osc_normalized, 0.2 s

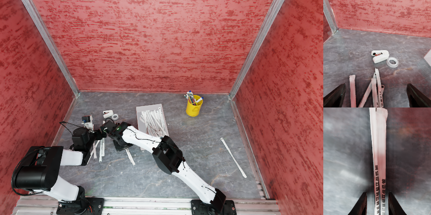R 306 150 14, 21 10 -97, 47 -88 1, 28. L 386 311 96, 94 2 -34, 4 -100 8, 89. Camera -121 -55 894, 63 0 -78, 1 -100 1

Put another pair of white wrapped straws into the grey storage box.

[0.002, 0.001, 0.000, 0.004, -0.003, -0.005, 0.49, 0.000, 0.000, 0.000, 0.000, 0.000, 0.000, -1.00]
